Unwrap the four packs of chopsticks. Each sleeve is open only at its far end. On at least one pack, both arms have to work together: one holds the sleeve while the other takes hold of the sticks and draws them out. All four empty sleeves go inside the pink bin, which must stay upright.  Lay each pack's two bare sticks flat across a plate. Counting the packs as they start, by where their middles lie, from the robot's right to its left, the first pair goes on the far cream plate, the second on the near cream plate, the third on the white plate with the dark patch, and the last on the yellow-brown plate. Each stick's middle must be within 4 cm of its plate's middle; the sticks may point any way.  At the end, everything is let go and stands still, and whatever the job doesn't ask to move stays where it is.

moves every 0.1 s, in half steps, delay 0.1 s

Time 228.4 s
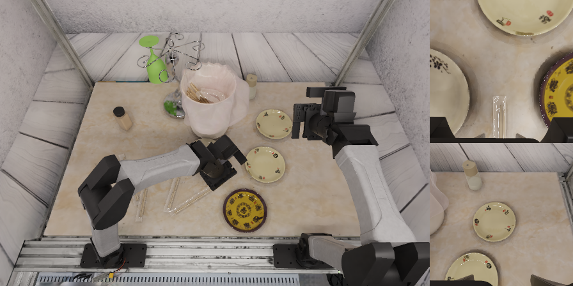C560 R570662361498568574600501502074 L497706334527595517556499417040

L527544517503500498500
L523544512502500499500
L517530509
L512522506
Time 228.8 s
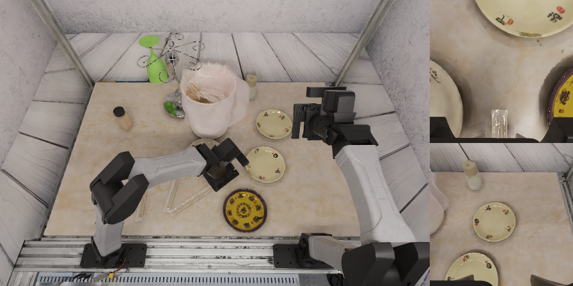C560 R570662361498568574600501502074 L499713335526595516556499417040

L508512504502500499500
L507510502
L507506502
L507506502
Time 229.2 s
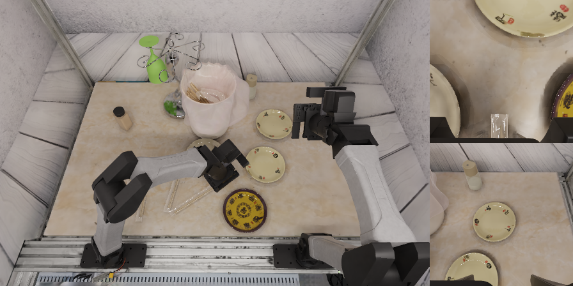C560 R570662361498568574600501502074 L500715335527595517556499417040

L507506502
L507506502
L507506502
L507506502
L507506502
L507506502
L507506502
L506506501
L506506501
L506506501
L507506502
L503504500
L500504500
L500504500499500498495
L500504500499500498495
L500504500500500500495
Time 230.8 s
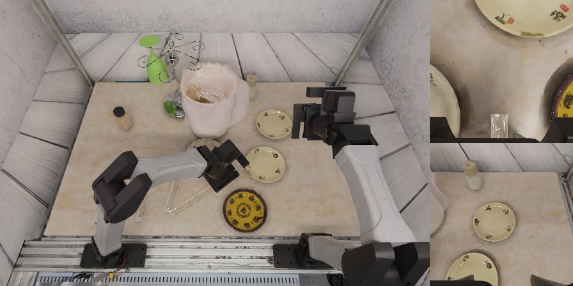C560 R570662361498568574600501502074 L500715335527595517556499417036

L496504498500500500492
L496504498500500500495
L498504497500500500492
L492498493498500501492
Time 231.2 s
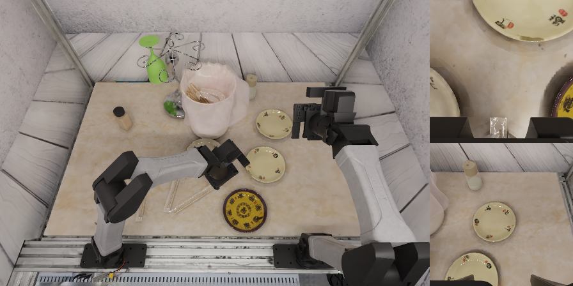C560 R570662361498568574600501502074 L501715336528594518556499417022

L500500500500500500492
L500500500500500500493
L499500498500500500495
L499500498500500500495
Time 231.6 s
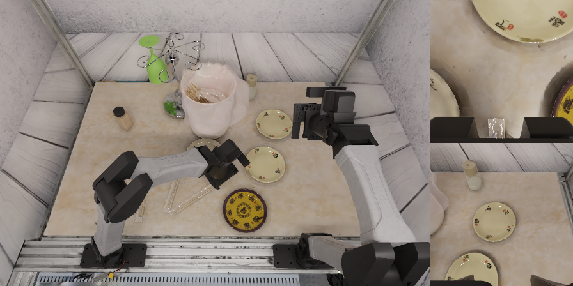C560 R570662361498568574600501502074 L501715336528594518556499417013

L499500498500500500495
L499500498500500500495
R500500500500500500495 L505474503502500496495
R500500500500500500495 L509448508507500492506
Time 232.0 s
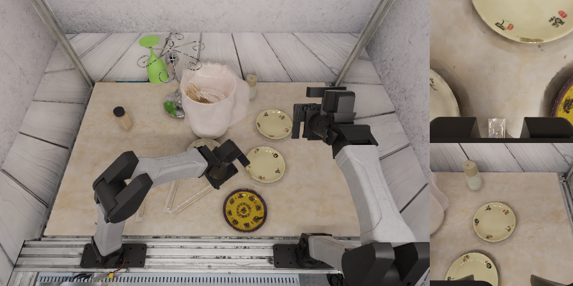C560 R570662361498568574600501502074 L501715336528594518556499417012

R500500500500500500492 L491426502505502493500
R500500500500500500492 L472404494503502498500
R478510495491508517495 L427398476498508507500
R457518488482514535492 L385398459492514516500
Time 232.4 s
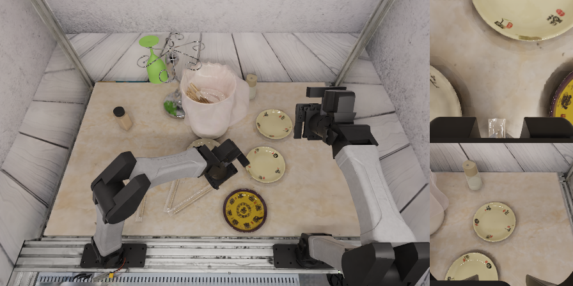C560 R570662361498568574600501502059 L500712335528594518555500416012

R419538482461526557492 L341428442481516533500
R386558476442532575492 L308464426466514550500
R358580470418542581492 L327470428461510560500
R350592456401548581492 L358454434458506562500
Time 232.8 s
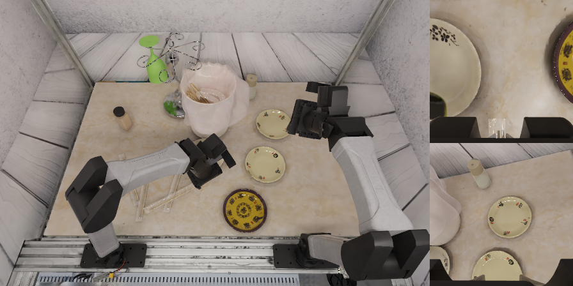C560 R560664362489574566596524489045 L481704331515598510550501413012

R348586447392558573495 L416450459467506552500
R353576441388566564500 L459458484474504544500
R362564439385572551500 L486476501487504526500
R369558441383576540496 L498486507496502511500
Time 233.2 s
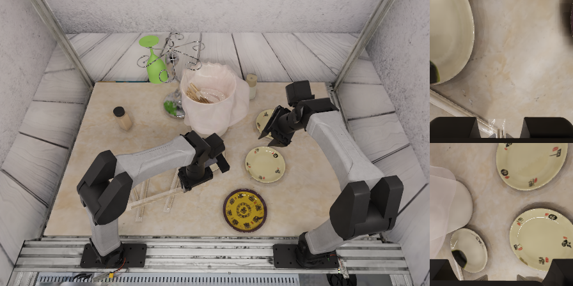C560 R538677359472591532578541452038 L473703327493600494548498412012

R381558447390570526500 L508486514510502490500
R389562451399564514500 L523486525520502474500
R398556456423548506500 L522490521526502459500
R403548459442536501500 L519486518530502448500
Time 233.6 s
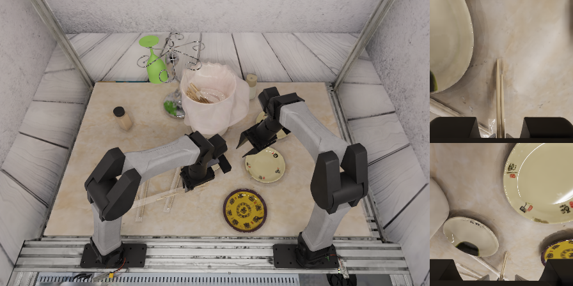C560 R519687353464593497554519418033 L473706327493600494547498412012

R410532454462524500500 L517468512532502444500
R414524453474516500500 L518460513531500442500
R424524453482510499500 L518454516526498449500
R437528453483506498500 L516452513522498457500
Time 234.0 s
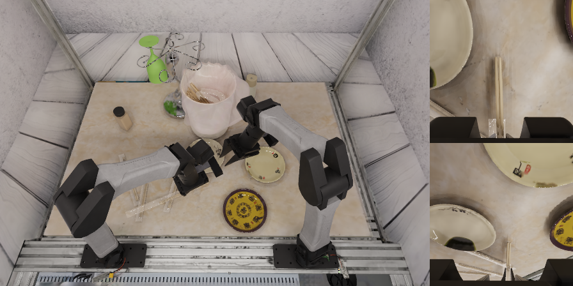C560 R505690347463592486547506412033 L472707325513599505546499411012

R459530458485504497500 L513458513516500469500
R474526467488502497500 L509466508511500478500
R488524476488502497500 L505470506507500487500
R495522484489502496500 L501472504506500488500
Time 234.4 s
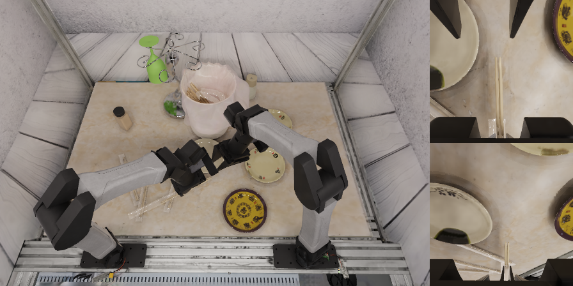C560 R498691342463592484547504412033 L473705326524596511546499411012

R498522484489502496500 L500472503505500491500
R499522486489502496500 L500472503505500491500
R499522486490502497500 L500470503505498491500
R499522486490502497500 L500470503505498491500
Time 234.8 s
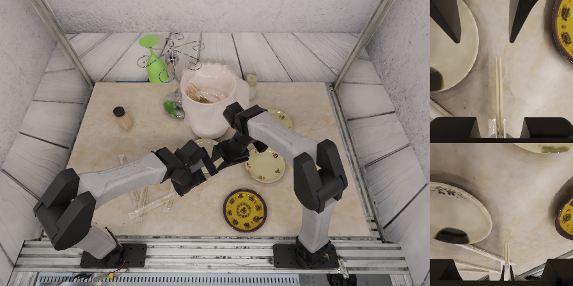C560 R498692342463592484547504412033 L473705326525596511546498411012

R499520486490502497500 L500474503504498492500
R498516488490502497500 L498484501
R499512493494500499500 L498496497
R502508496 L498500497
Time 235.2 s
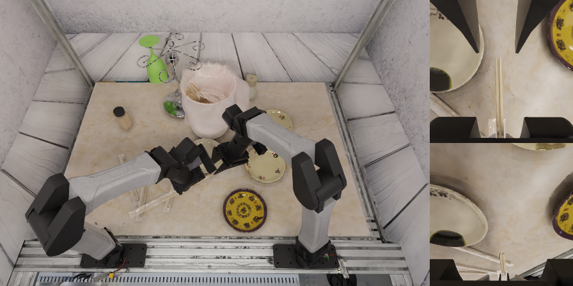C560 R497693340464591482546501411033 L473702327529595514547499412012

R502504499 L498500497
R500500500 L498500497
L498500497
L496500498
L496502498
L498500497
L498500497
L498500497
hold
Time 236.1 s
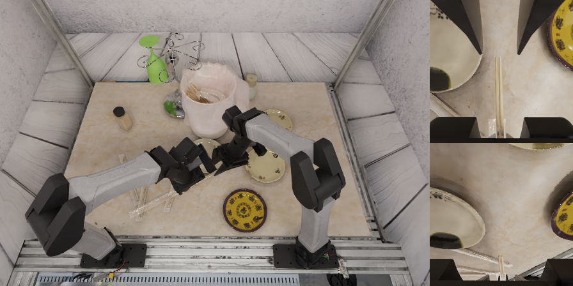C560 R498694340464591480546499411033 L473702327529595514547498412012

hold
hold
hold
R489504506501504502500 L501500502500500500508
R479506509504506502500
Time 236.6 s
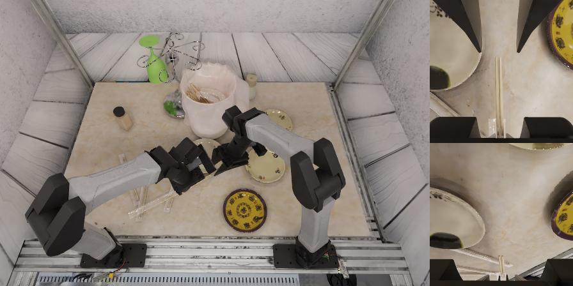C560 R497694340464591481546499411033 L473702327528595513547498412012

R461518503504506502500
R447530491501506502500
R444540478
R446546471499504498500
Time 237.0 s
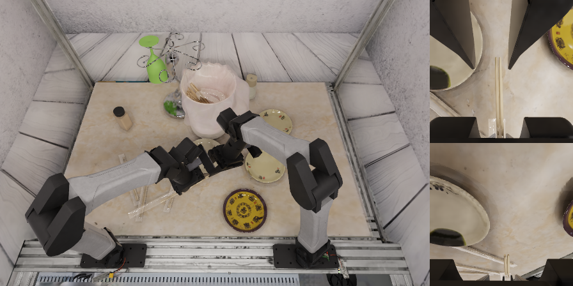C560 R492697339463591482546502411033 L473702327528595513547498412012

R458538477499502498500
R468532485499502498500
R482522494
R492516496
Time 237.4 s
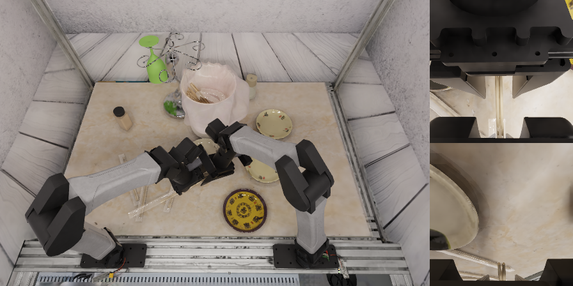C560 R486702334463591480548500412033 L473702327528595513547498412012

R497510500
R497506502
R497502502500502497495
R498502501500502497495
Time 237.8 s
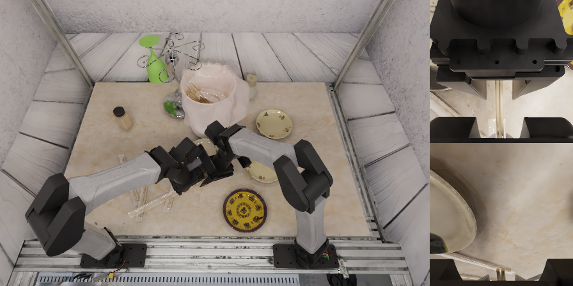C560 R485704333463591481547500412033 L473702327528595513547498412012

R498502501499502496495
R498502501499502496495
R498502501500502497495
R500500503500502497495
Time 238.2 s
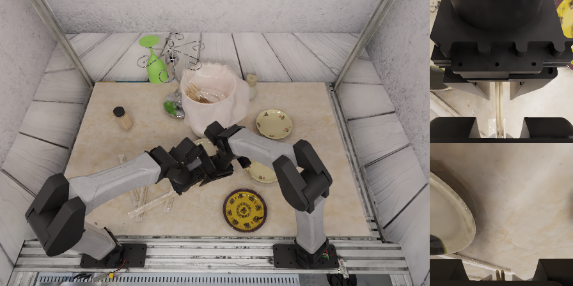C560 R485704333464591480547499412022 L473702327528595513547498412012

R512496506502498499495
R525496506502492499495
R551494518502490499495
R574494528502488499495
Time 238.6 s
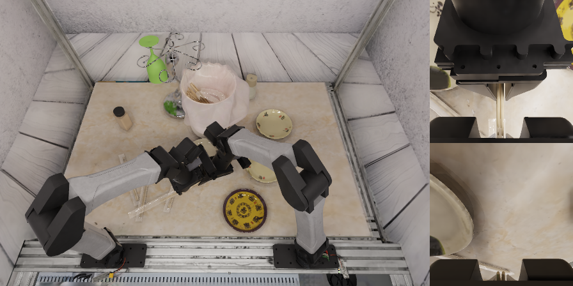C560 R486705332464591479548499412011 L473702327529595513547498412012

R600490548502492499495 L497498500
R612486557502492499495 L493498498502502499500
R612484557500492500495 L486498496
R607486557501494502495 L480496491
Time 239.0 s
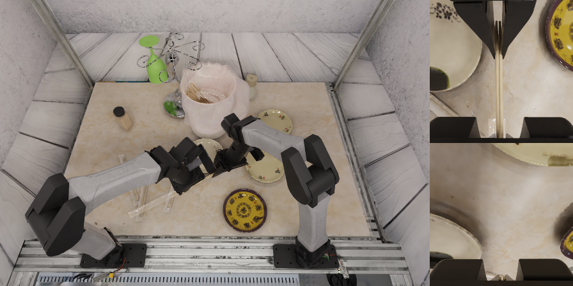C560 R499704341465591479547498412006 L473702327529595513546498411012

R598490555501498502495 L476498486
R591492556501504502508 L471502480
R582492560503512500500 L472494481500500500500
R578492566503520500500 L479484486502498499500
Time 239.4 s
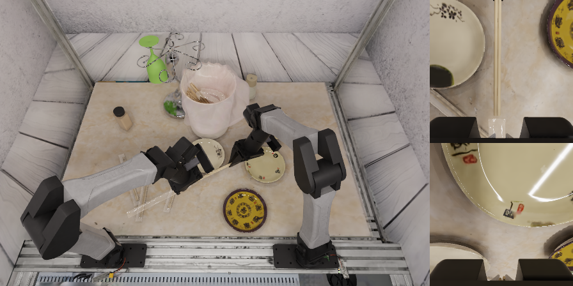C560 R514703351464591480544498410006 L471701327530594514546499411012

R585492571503528500500 L495448509508496488500
R591492573500532500500 L506414526515492480500
R598492578500538500500 L520366551526488469500
R599492579499540498500 L531332567536486461500
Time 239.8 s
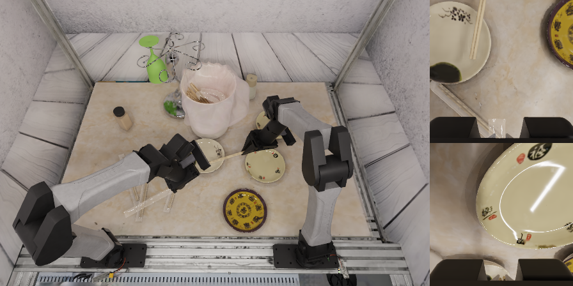C560 R527702363461591488529501404006 L470694329533593518549500413012

R599492579497542500500 L532318572537484457500
R596492579497542500500 L528320570536482456500
R598492578497544500500 L524324568535480454500
R600492577496544501500 L524326568537480453500
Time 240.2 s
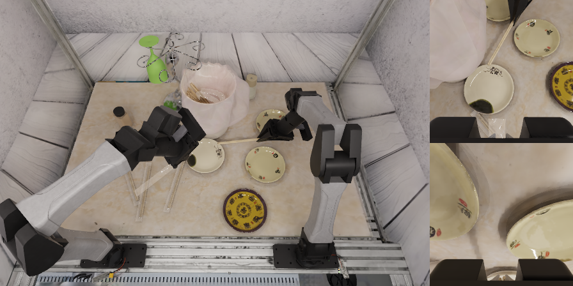C560 R542702377459591498508502400006 L476666342550577540556507417012

R600490577496546501500 L525316572542478446500
R601490575496546501500 L528300580551476439500
R599496572496544501500 L525290582557474434500
R596504569496540501500 L521278581562472430500
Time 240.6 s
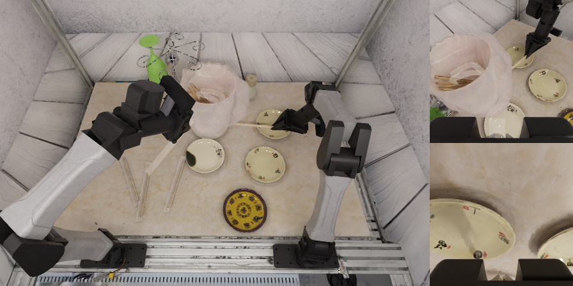C560 R558701390460591508485502401006 L479642354560554559566509425012

R581520550496532501500 L511268578565472428500
R569532535494526502500 L503258574567470426500
R544534513494516502500 L501266571565472428500
R529530508496510501500 L502280567563476432500
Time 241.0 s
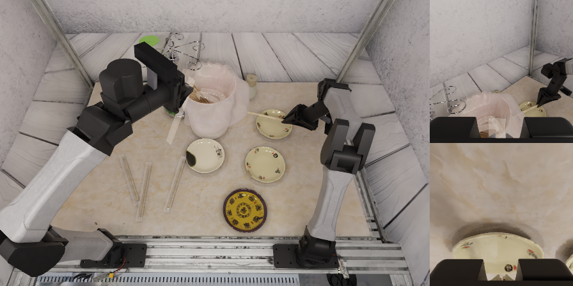C560 R569704399461591513469500405006 L483613365563516576576508435012

R519516505500506500500 L516328572552482443500
R515508506 L526374577541488455500
R515508503 L535424582528492468500
R515508503 L538452582518494475500
